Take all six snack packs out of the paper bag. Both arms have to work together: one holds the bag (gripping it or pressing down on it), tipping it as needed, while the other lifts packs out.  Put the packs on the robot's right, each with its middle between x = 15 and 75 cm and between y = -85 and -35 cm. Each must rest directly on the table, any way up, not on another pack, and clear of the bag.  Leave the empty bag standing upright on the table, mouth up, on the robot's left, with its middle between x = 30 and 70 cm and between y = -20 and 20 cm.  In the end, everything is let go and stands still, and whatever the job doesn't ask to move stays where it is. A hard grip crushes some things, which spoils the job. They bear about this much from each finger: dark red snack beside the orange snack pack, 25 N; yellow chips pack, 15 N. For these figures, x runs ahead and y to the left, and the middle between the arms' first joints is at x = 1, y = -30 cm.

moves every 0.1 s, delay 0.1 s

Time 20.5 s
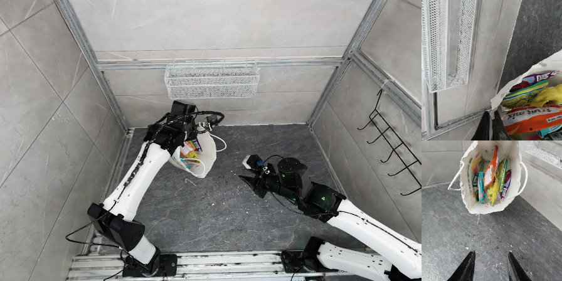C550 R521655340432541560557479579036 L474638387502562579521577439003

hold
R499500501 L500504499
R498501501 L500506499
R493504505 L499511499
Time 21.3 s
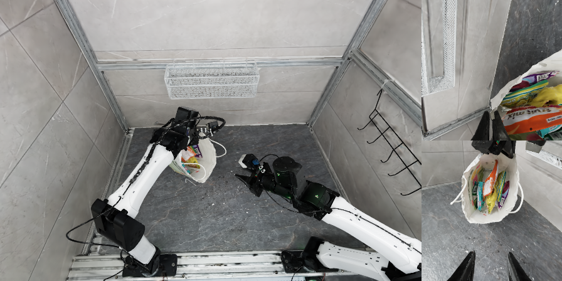C550 R517657343431541559556479580036 L474650389501566575519574435003

R471520523 L496488494506500497498
R476514519 L497491495505500498498
R480509516 L498492497504500498498
R483507514 L499494497503500498498
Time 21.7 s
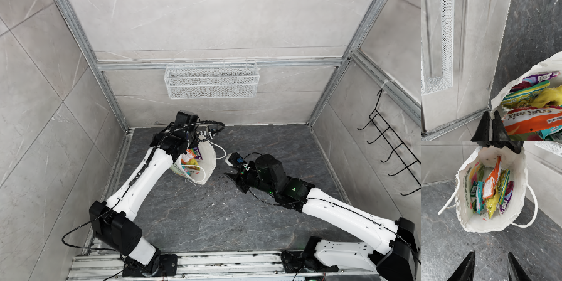C550 R508664348431543558556479581036 L474651388502564577520575437003

R485506513 L499495497503500498498
R487505511 L499496497502500498498
R489503510 L499496497
R492503508 L499497497
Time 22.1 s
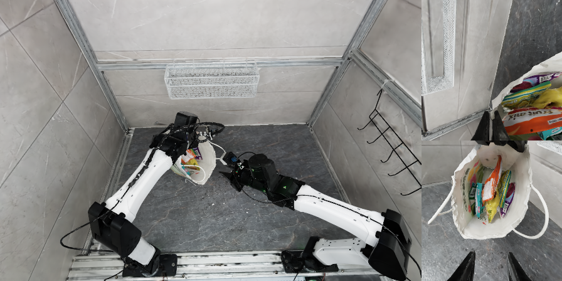C550 R504667351431542559556479580036 L474651388502563578520576438003

R492504508 L500497497
R492505507 L500498497
R491506508 L500499497
R492506507 L499499497
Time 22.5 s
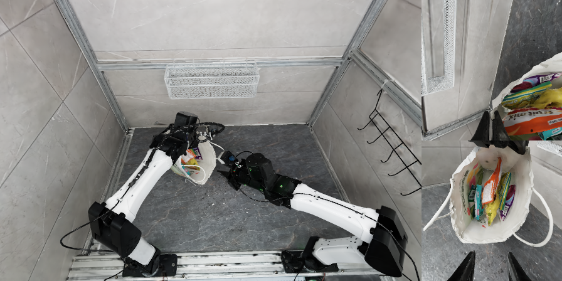C550 R502667353431541559556479580036 L474651388502563578520576438003

R495504505 L499499496
R497503504 L499499496
R497503503 L500499496
R497503503 L500499496
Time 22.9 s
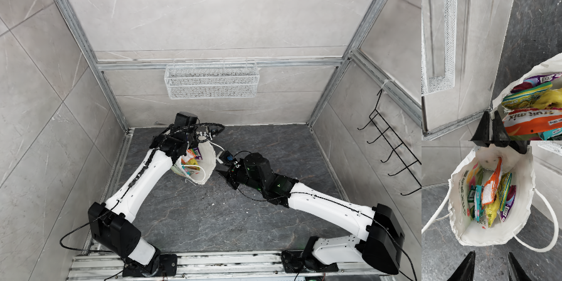C550 R501668353431541559556479580036 L474651388502562578520576439003

R498503503 L500499497
R498503502 L499499497
R499503502 L500499498
L500499498
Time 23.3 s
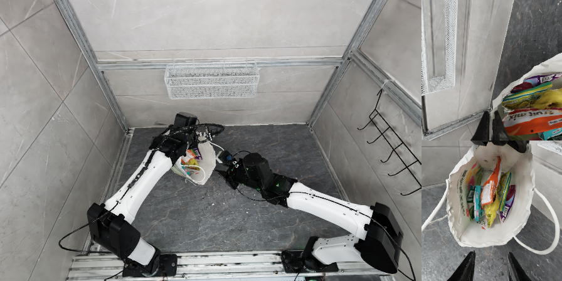C550 R501668354431541560557479580036 L474651387502562578520577439003

L500499498
L500499498
L501499498
L501499498
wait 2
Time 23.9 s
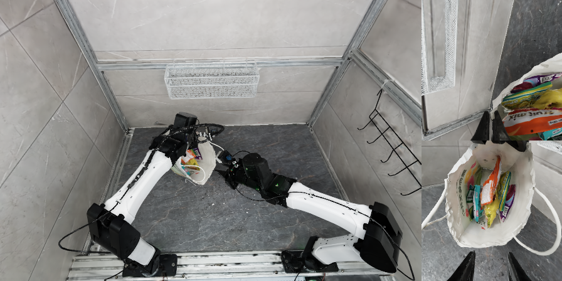C550 R501669354431541560557479580036 L474651387502562579520577439003

hold
hold
hold
hold
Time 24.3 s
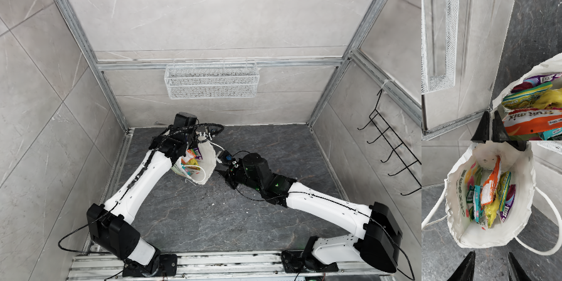C550 R501669354431541560557479580036 L474650387502562579521577439003

R497501502500500503500
R493502505500501505500
R485505512501502512500
R478509517501502517500
R473511520501502521500
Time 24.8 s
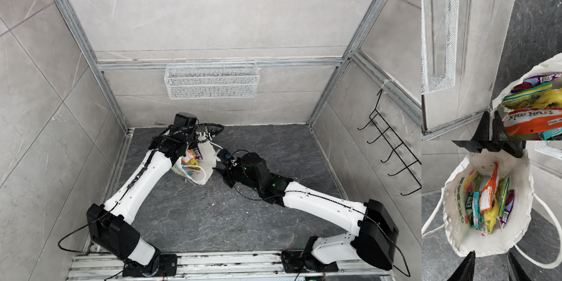C550 R497668357430536561559482578036 L474650387503562578521576439003

R471510521501502524500
R471503522502501526500
R472499521503500528500
R474496519503499527500
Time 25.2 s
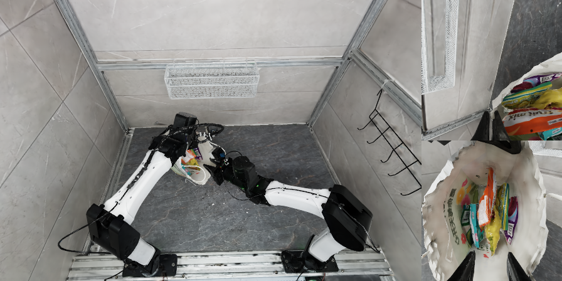C550 R488674365426522564564495576036 L474650387503562578521576439003

R475494518503499526500
R477490517503499522500
R479485516504498519500
R487484509503498514500
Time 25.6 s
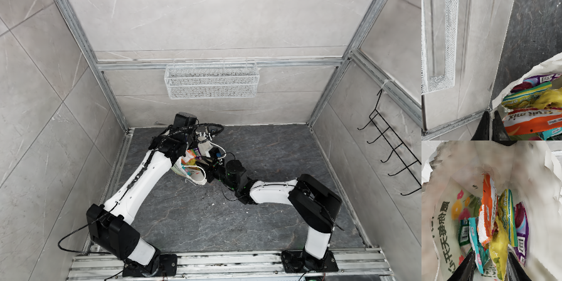C550 R479678371424507564565508576036 L474650387503562578521576439003

R489490507502498508500
R490497506501499504500
R489502507
R491507505
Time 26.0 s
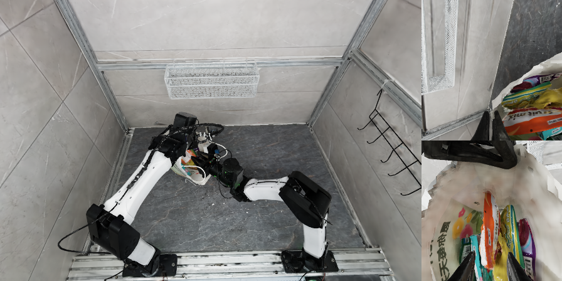C550 R475673374423498564564512576036 L474650387503562578521576439003

R492509504
R492508503
R491509503
R493509501
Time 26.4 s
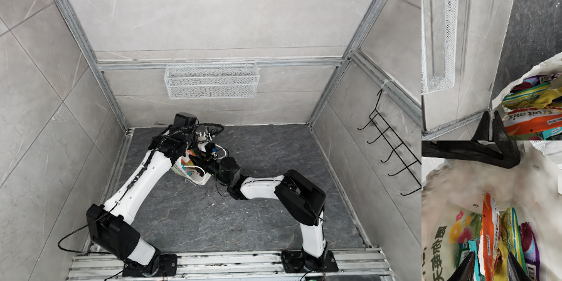C550 R473674376423496564563512576036 L474650387503562578521576438003

R493510501
R493510500
R494510500
R496511499498498498500
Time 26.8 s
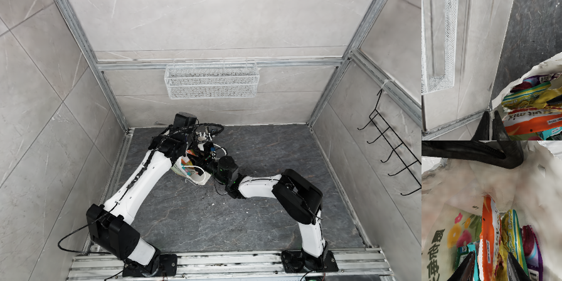C550 R471673377423496564563512576036 L474650387503562578521576438003

R497511498498498498500
R498511498498498498500
R498510498498499498500
R498510498498499498500
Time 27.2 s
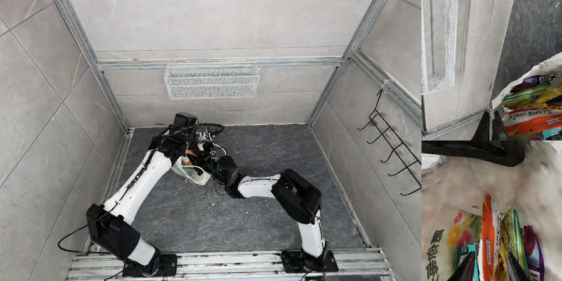C550 R471674377423496564563513576036 L474650387503562578521576438003

R499509498
R499508498
R499506498
R499505498
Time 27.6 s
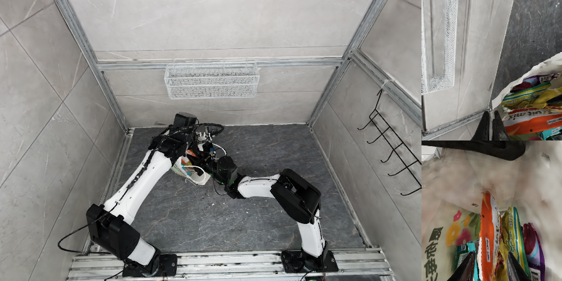C550 R470675377423497564563513576036 L474650387503562578521576438003

R500505499
R500504499
R501503500
R501502500
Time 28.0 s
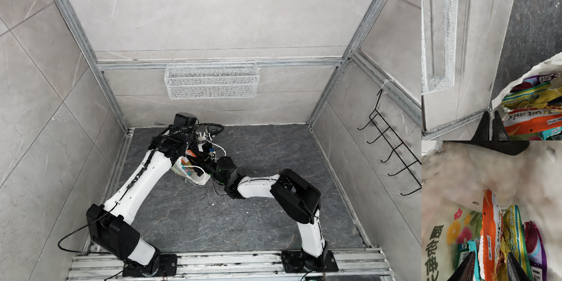C550 R470676377423498563563513577036 L474650387503562578521576438003

hold
hold
hold
hold
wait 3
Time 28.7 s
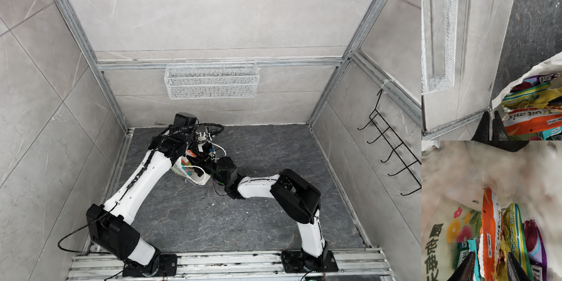C550 R470676377423498563563513577036 L474650387503562578521576438003

hold
R500500500500500500494
R500500500500500500494
R500499500501500500488
R500500500500500500488
R500500500500500500488
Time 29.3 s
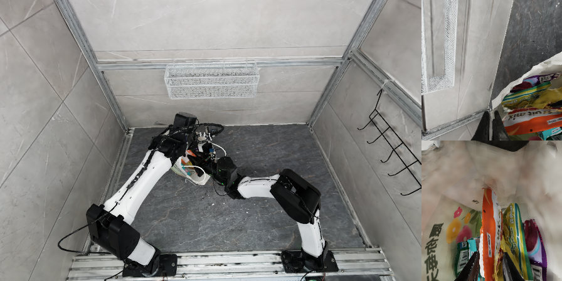C550 R470676377423498563563513577024 L474650387503562578521576438003

R500499500500500500488
R500500500500500500490
R501500501501501500492
R501499501501501500492
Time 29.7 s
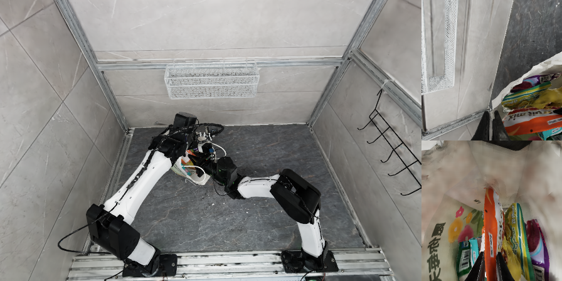C550 R470676376422498562562513578013 L474650387503562578521576438003

R501499501501501500495
R501500501500501500495
R501499501500501500504
hold
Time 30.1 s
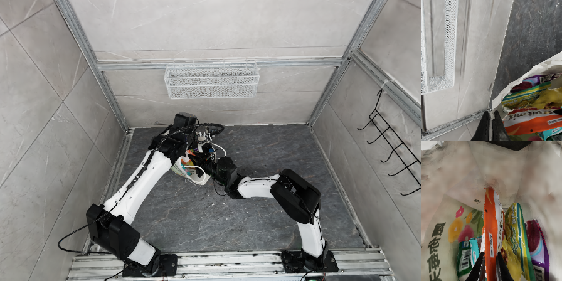C550 R470676376422498562562513578012 L474650387503562578521576438003

hold
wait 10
R502498499501500501500
R504496496502500502500
R507492489503500503500
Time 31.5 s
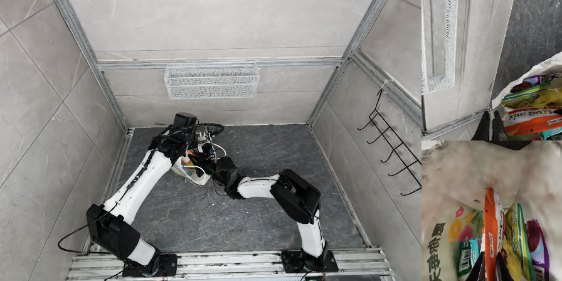C550 R470676376422498563562513577012 L474650387503562578521576438003

R510487483504500505500
R513482477503499504500
R514476474502498504500
R516469473500499503500 L498500501
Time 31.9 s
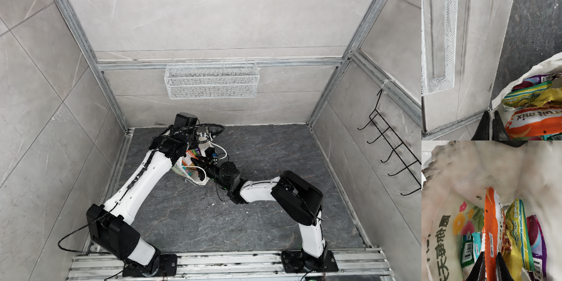C550 R474678372423497564563513577012 L475650386503562578520576438003

R516462471499499503500 L498500501
R518458469497501502500 L498500501
R521455468496503501500 L498501501
R524455469495505499500 L498501500
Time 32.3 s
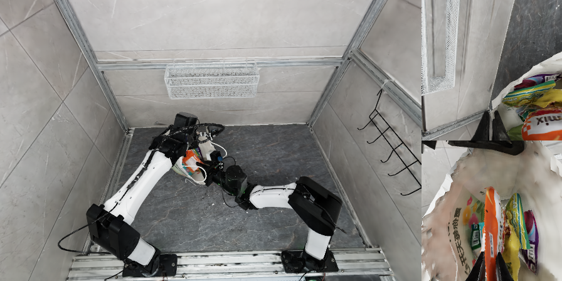C550 R481673363425505566566513574012 L474650387503562579522576439003

R527459470493507497500 L499502499
R530464471492508496500 L500502499
R532470472491508496500 L500502499
R528478476492506496500 L500502499
